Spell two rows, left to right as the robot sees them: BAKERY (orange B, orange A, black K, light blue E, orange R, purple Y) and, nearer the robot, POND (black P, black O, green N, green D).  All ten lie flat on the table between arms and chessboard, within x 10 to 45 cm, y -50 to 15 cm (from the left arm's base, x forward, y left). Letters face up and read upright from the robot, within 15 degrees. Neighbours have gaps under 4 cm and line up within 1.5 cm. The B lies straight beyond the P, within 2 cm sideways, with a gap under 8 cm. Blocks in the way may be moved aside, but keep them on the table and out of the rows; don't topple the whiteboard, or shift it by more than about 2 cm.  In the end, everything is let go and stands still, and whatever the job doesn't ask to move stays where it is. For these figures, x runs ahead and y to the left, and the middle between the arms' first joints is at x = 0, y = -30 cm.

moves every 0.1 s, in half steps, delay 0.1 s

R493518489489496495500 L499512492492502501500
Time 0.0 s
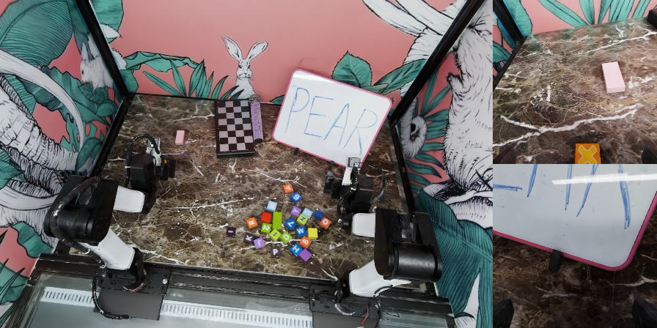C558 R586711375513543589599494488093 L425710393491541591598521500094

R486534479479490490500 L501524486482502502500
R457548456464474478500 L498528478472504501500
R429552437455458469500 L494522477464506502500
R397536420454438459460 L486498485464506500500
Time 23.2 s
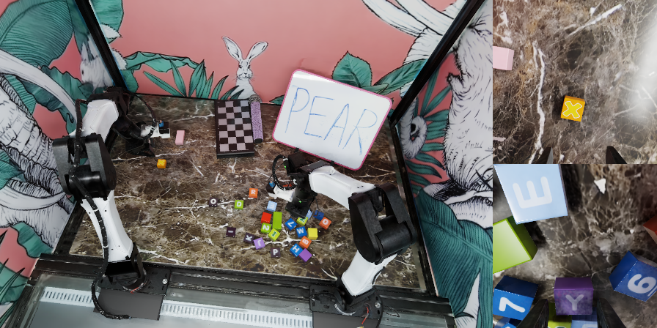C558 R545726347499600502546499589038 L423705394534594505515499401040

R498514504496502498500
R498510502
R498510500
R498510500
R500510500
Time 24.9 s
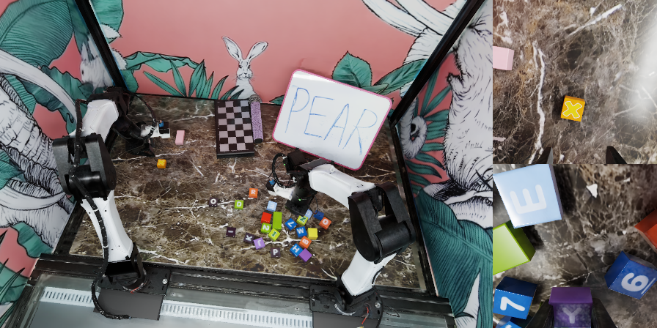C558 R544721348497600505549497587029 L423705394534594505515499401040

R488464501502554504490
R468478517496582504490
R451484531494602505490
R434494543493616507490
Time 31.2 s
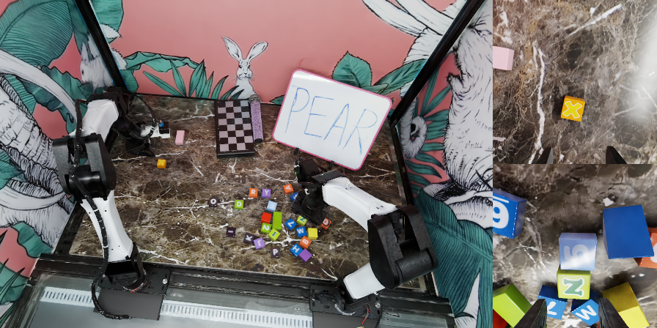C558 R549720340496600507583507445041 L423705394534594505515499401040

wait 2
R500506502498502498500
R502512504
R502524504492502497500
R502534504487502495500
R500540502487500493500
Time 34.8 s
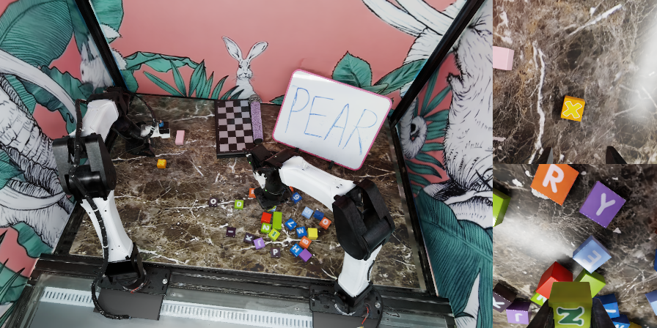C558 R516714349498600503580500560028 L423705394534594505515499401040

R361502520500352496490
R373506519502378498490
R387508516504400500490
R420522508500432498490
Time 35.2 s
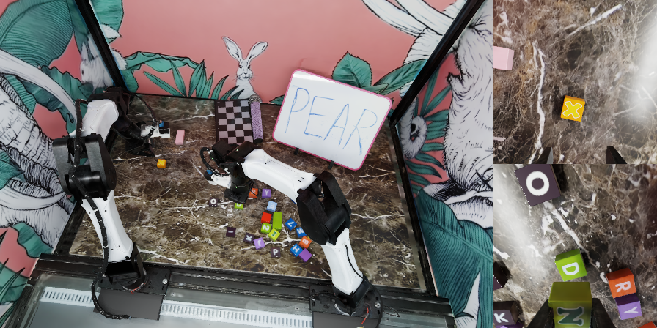C558 R492714355495600506529496596028 L423705394534594505515499401040

R448532501496456496490
R477546494491474493490
R493550489489484491490
R497548486489490493490
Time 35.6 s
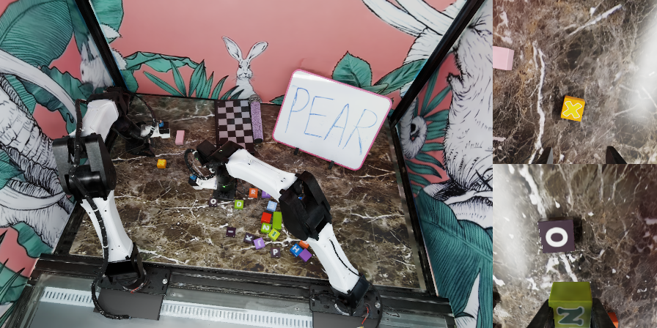C558 R486719357497600505514495599028 L423705394534594505515499401040

R497542486489492493490
R495532488492494497490
R493526489492494497490
R495518488494494499490
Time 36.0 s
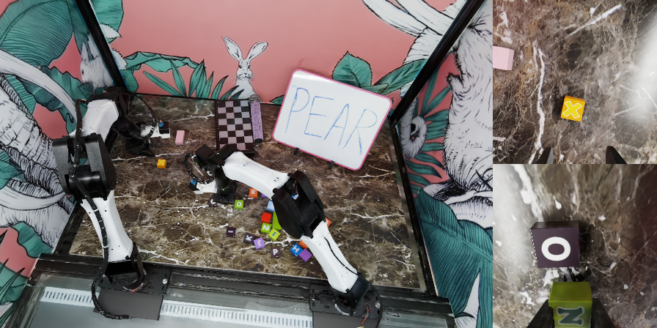C558 R486724357500600502513498599028 L423705394534594505515499401040

R495514488494494499490
R497510486494494501490
R495510486494494501490
R495510486494494501490
R497510486494494501490
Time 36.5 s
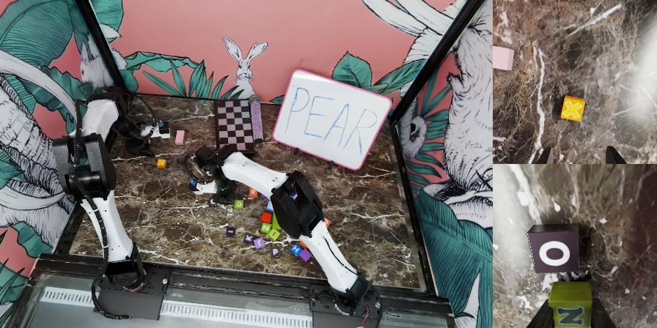C558 R486725357500600502512498599028 L423705394534594505515499401040

R497510488494494501490
R497508488494496501490
R497506490
R499504492
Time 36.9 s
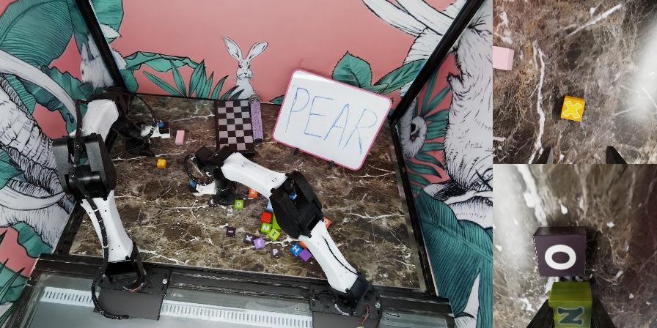C558 R486726356500600500510500599028 L423705394534594505515499401040

R500500496
hold
hold
hold
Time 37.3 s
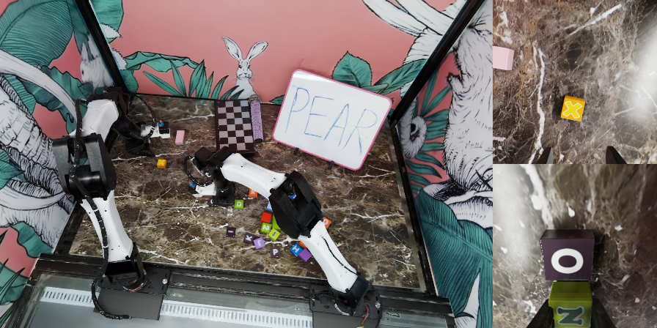C558 R485726356500600499510501600028 L423705394534594505515499401040

hold
hold
R500490502502500502514
R500480502504500502511
R500462502507500505510
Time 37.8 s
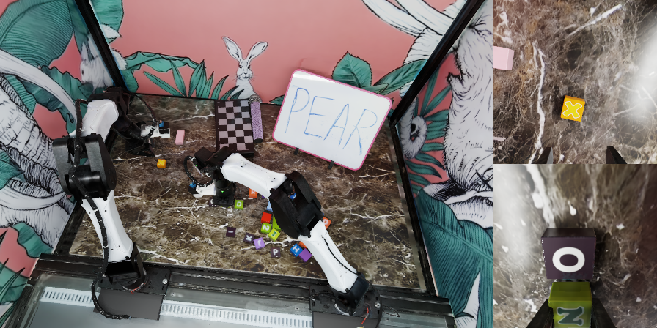C558 R486726355500600499510501600039 L423705394534594505515499401040

R500444502509500509500
R500428504511490513500
R501412508514482519500
R528420521512466523500
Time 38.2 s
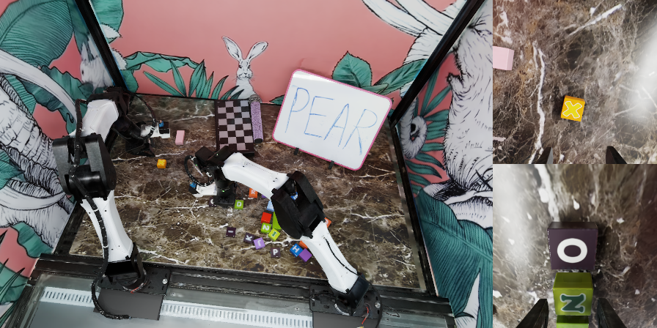C558 R486722355498600501506499600039 L423705394534594505515499401040

R560436534510454523500
R614458551508448523500
R650468569511448525500
R672470569515452527500
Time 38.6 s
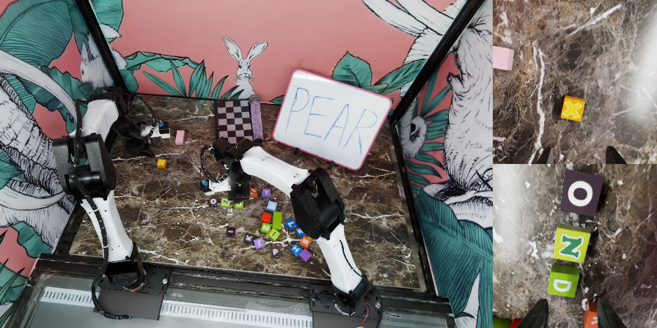C558 R502718359491600498487501599039 L423705394534594505515499401040

R672468569521454528500
R650478555523466524500
R631492543518478518500
R585510527509486513500
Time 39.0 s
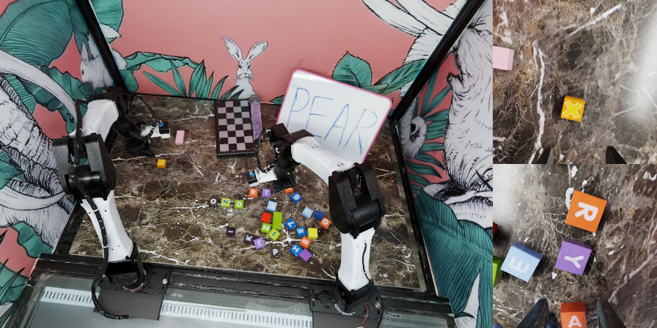C558 R532717367482598500477496597039 L423705394534594505515499401040

R548522515503490508500
R515522509501492506500
R502530502496496502500
R502528498
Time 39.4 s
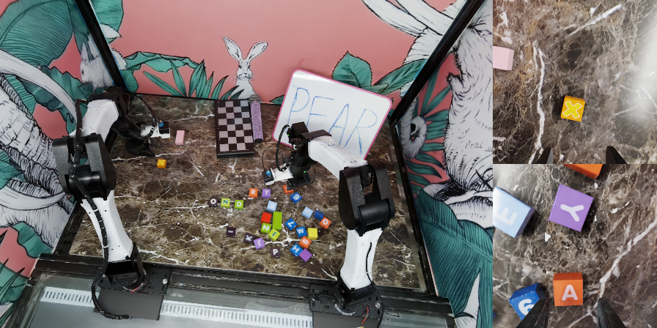C558 R538720369480598499473495596039 L423705394534594505515499401040

R502518500
R502506502
R502504502
hold
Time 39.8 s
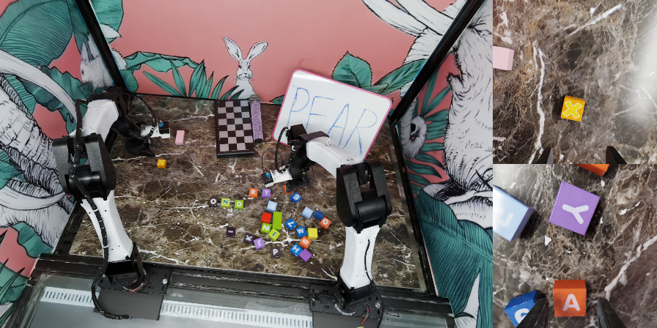C558 R538722369480598498473496596039 L423705394534594505515499401040

R502504500
R502504498
hold
hold
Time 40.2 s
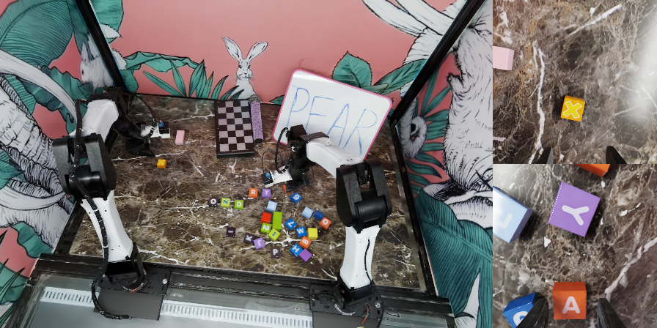C558 R537723369479598498473496596039 L423705394534594505515499401040

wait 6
R502502498498500500500
R502506498496502500500
R502514498494502499500
R500522498492502499500
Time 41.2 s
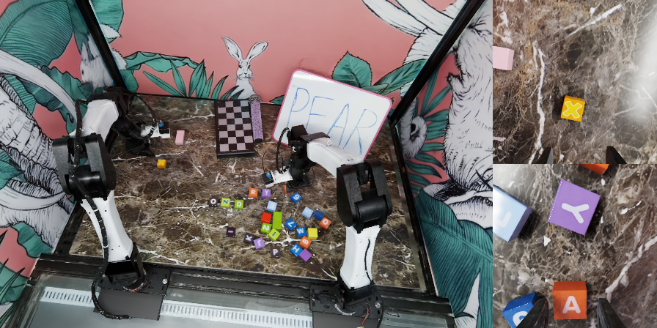C558 R538723369479598498473496596039 L423705394534594505515499401040

R500526498492502497500
R500524498492502499500
R498514502
R498508504
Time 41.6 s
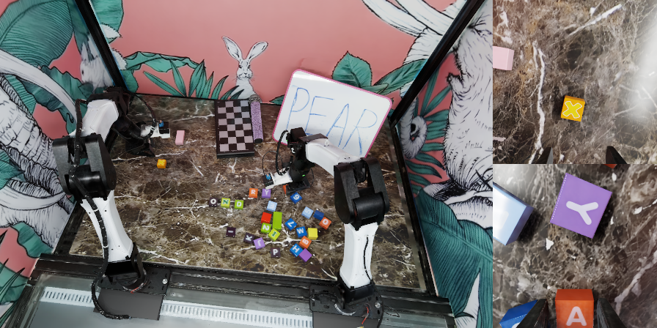C558 R538726368480598495473500596039 L423705394534594505515499401040

R498506504
R499504506
R498504504
R498504504
R499502506500502498461
R499500506500502500461
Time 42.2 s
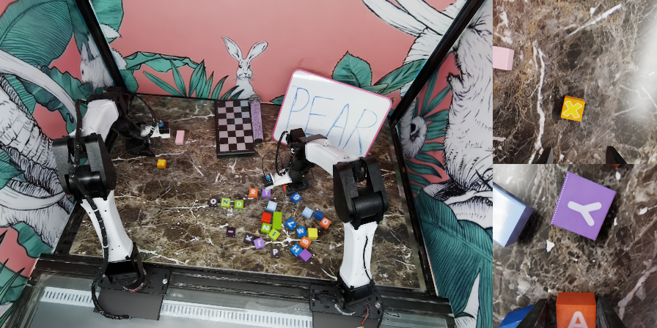C558 R538727368480598494473501596028 L423705394534594505515499401040

R498498504500500500472
R500500500500500498472
R500498500500500498472
R500490500502500500490
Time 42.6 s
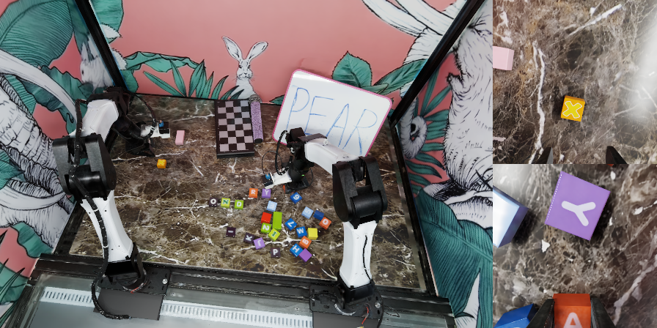C558 R538727369480598494473500596028 L423705394534594505515499401040

R500482500
R500468498506500499490
R502452498508500501490
R502438498508510499490
R502426496510518499490
R489436495503542494490
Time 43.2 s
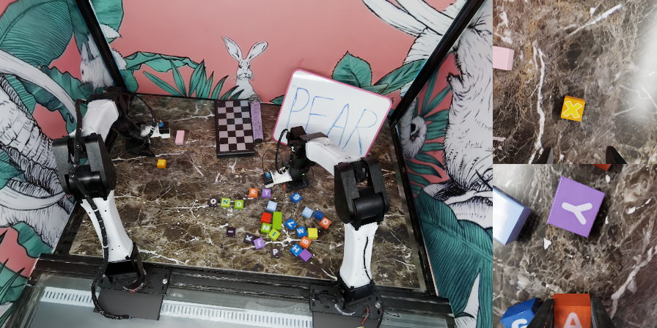C558 R538723369479598496477499597028 L423705394534594505515499401040

R477450494495562488490
R447466497490582483490
R421476498488594479490
R405490498490604477490
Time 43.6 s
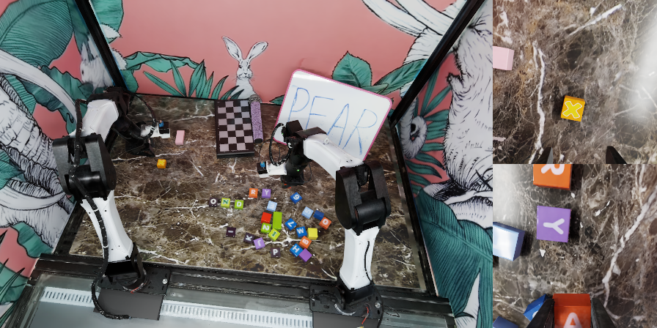C558 R530716370483599500509501600028 L423705394534594505515499401040

R405504496490612477490
R411508495494618479490
R412502501500620480490
R410498505507622485490
